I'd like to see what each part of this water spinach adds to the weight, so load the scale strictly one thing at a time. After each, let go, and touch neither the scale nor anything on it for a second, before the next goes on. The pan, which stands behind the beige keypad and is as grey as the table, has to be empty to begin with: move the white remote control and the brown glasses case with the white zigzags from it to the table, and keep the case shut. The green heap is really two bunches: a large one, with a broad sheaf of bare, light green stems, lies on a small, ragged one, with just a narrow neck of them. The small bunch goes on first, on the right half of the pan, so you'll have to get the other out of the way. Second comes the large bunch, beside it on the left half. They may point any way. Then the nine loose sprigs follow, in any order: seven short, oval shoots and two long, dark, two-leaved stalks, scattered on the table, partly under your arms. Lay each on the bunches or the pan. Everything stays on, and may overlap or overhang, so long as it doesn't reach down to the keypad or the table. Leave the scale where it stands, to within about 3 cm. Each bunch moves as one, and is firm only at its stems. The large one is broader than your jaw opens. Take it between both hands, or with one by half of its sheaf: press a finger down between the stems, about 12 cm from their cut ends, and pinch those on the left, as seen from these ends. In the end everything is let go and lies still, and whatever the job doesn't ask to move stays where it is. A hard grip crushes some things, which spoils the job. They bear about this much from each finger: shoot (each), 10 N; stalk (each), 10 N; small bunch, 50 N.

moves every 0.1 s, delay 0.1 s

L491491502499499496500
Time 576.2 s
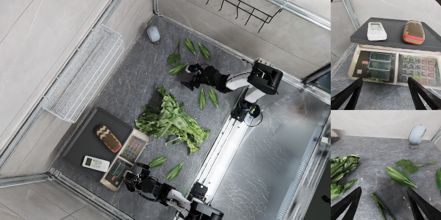C578 R532810367418546535540501592096 L456805234420546540543497590097

L482482504497498492500
L468466509494496483500
L459455510491494476500
L459459508487491466489
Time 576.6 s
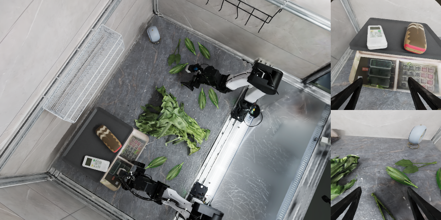C578 R532810367418546535540501592096 L448797238423552538542496591097

L466477504482489456489
L479497499481489453490
L489504494481489456500
L499513490483491464500
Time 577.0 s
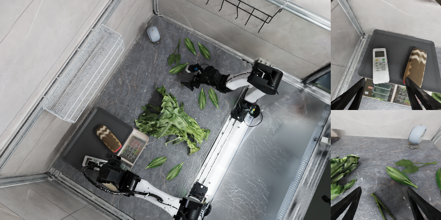C578 R532810367418546535540501592096 L427779244438574525532495594084

L503516490486493471500
L513518488490495479500
L515513489493497486500
L516507490495498491500
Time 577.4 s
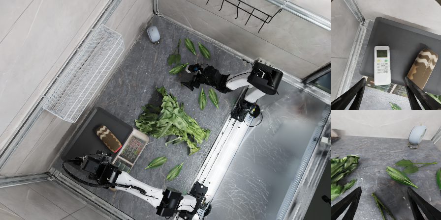C578 R532810367418546535540501592096 L423781244456589514526498596083

L509501493497498495500
L504499495498499498500
L502497497
L501498498
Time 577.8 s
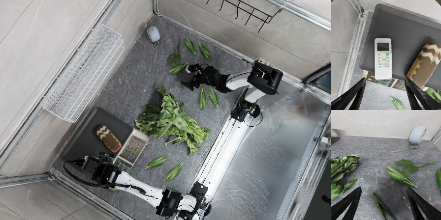C578 R532810367418546535540501592096 L426783243461591511526499597083

L500498499
hold
hold
hold
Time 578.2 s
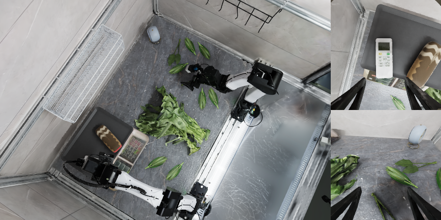C578 R532810367418546535540501592096 L426782242461592510525500597083

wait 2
L491508501
L482514503
L477521504500499500500
L476526502
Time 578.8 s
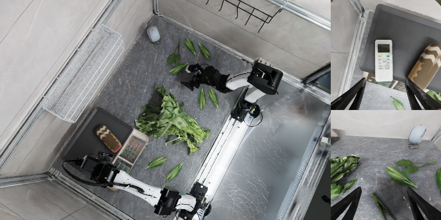C578 R532810367418546535540501592096 L424785243462592510525500597083

L480527500
L481525499501499503500
L486520499502499503500
L491519499
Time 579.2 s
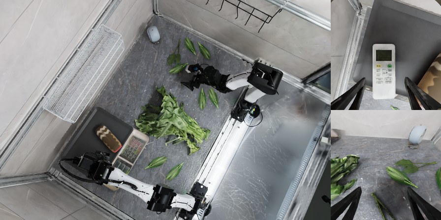C578 R532810367418546535540501592096 L419793244463592509524500597083

L494517498
L495513499
L497511498
L497510498
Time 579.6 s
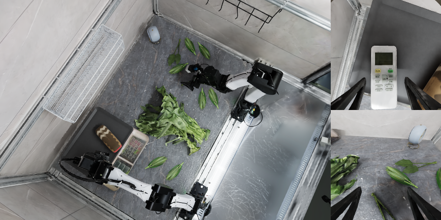C578 R532810367418546535540501592096 L418796245462592509524500597083

L499510497
L499508497
L499508497
L499507497
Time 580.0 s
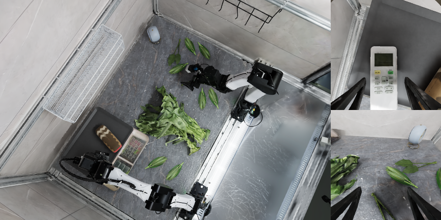C578 R532810367418546535540501592096 L417797245461592510524500597082

L499506497
L499505498
L499502499
L500501501
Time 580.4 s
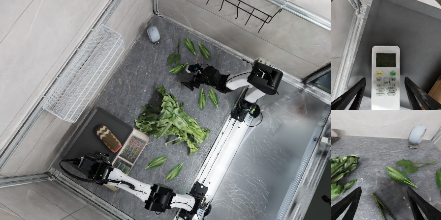C578 R532810367418546535540501592096 L417798244461592509523500597082

L501502502
hold
hold
L500499501500501500480
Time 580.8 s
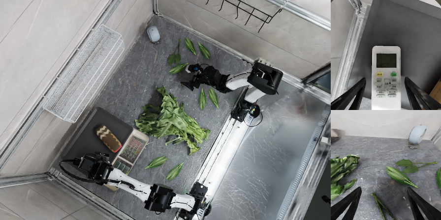C578 R532810367418546535540501592096 L417799243461592509523500597082

L500499501500501500480
L500499501500500500490
hold
hold
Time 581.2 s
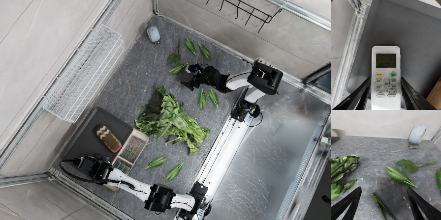C578 R532810367418546535540501592096 L417799244461592509523500597063

hold
L500499500499500500484
L500499500499500500484
L500499500500500500492
L500499501500500500494
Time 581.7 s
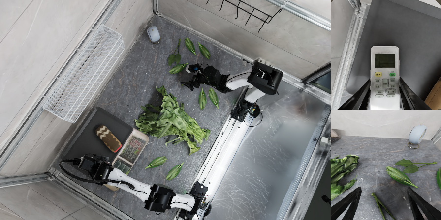C578 R532810367418546535540501592096 L417799244462592510523500597054

L500499500500500500494
L500499501500500500494
L500499500500500500504
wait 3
L502490499
L503481498
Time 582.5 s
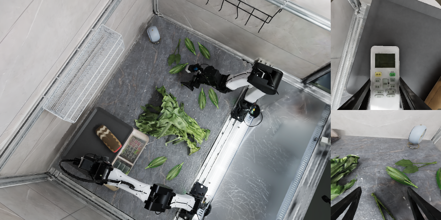C578 R532810367418546535540501592096 L417798244462592510523500597054

L512474489
L521472480
L538475465500501502500
L549470453501501504500
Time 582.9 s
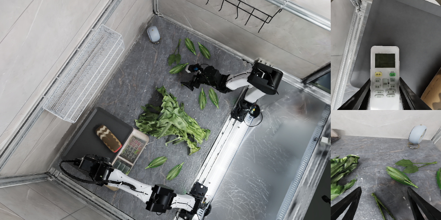C578 R532810367418546535540501592096 L421797241465593508524500597054

L551471448502501507500
L546476450504502510500
L544492453504503510500
L544504455503504509500
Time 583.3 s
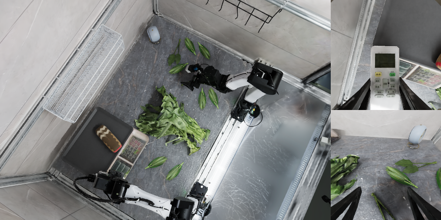C578 R532810367418546535540501592096 L440793223465594507522501598054

L540514459503504509500
L536519462503504510500
L529525469502505510500
L522530475502505510500
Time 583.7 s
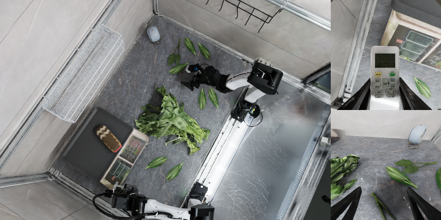C578 R532810367418546535540501592096 L457801207465593508522499598054

L512532484502505510500
L506533489502505510500
L498529495502504511500
L493526498502504511500
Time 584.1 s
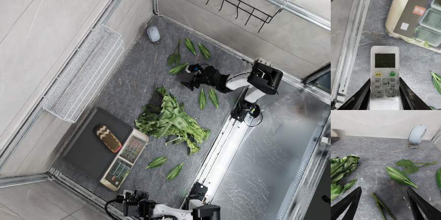C578 R532810367418546535540501592096 L466815201465593510523499597054

L489522500502503510500
L489521501501502508500
L491516501501502507500
L493512501501501507500
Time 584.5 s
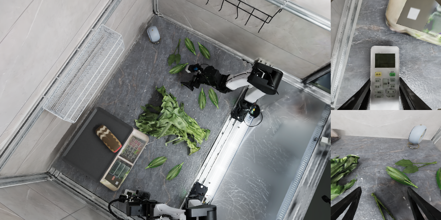C578 R532810367418546535540501592096 L465823200462592511525499597054

L494506501501501506500
L496503501501501505500
L497501501501501504500
L499501501501501504500
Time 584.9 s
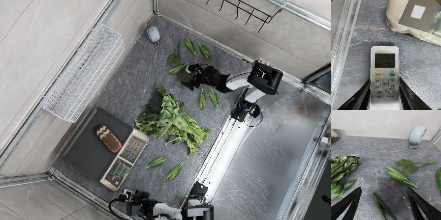C578 R532810367418546535540501592096 L464825200459591511525500597054

L501501501501501503500
L502502501
hold
L499498501
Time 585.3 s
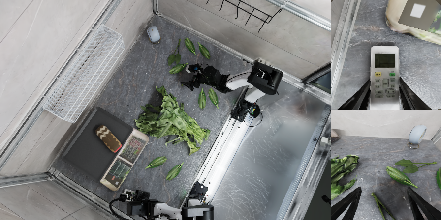C578 R532810367418546535540501592096 L464826200458590511526500597054

L500498500
L500498500
L500498500
L500498500
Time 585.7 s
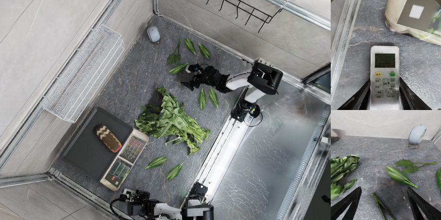C578 R532810367418546535540501592096 L464826200457590512526500596054

L500498500
hold
hold
hold
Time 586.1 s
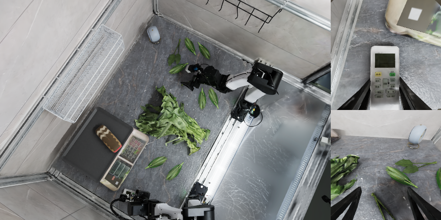C578 R532810367418546535540501592096 L463825200456589512526500596054

hold
L500500500500500499516
L500500500500500499516
L500500500500500499511
